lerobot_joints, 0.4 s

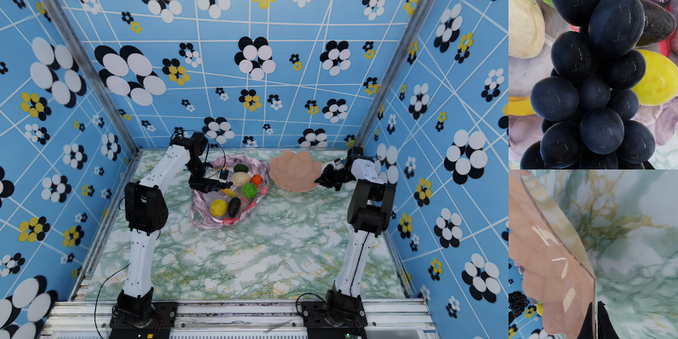R joints -16 131 105 -54 -41 18, 490 -329 69, 32 59 -74, -38 -64 -67, 3. L joints -16 134 129 -79 10 81, 451 146 100, 2 -19 -98, -99 13 -5, 62. Camera -116 -48 888, 64 0 -77, 0 -100 0
{"right_j1.pos": -15.6, "right_j2.pos": 130.8, "right_j3.pos": 105.2, "right_j4.pos": -53.6, "right_j5.pos": -41.2, "right_j6.pos": 18.1, "right_grip.pos": 3, "left_j1.pos": -15.8, "left_j2.pos": 134.5, "left_j3.pos": 128.5, "left_j4.pos": -78.7, "left_j5.pos": 10.1, "left_j6.pos": 81.5, "left_grip.pos": 67}

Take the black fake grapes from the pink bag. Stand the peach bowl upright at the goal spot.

{"right_j1.pos": -15.7, "right_j2.pos": 129.7, "right_j3.pos": 106.2, "right_j4.pos": -54.1, "right_j5.pos": -42.0, "right_j6.pos": 18.3, "right_grip.pos": 0, "left_j1.pos": -15.8, "left_j2.pos": 134.7, "left_j3.pos": 133.7, "left_j4.pos": -83.0, "left_j5.pos": 10.2, "left_j6.pos": 81.5, "left_grip.pos": 16}
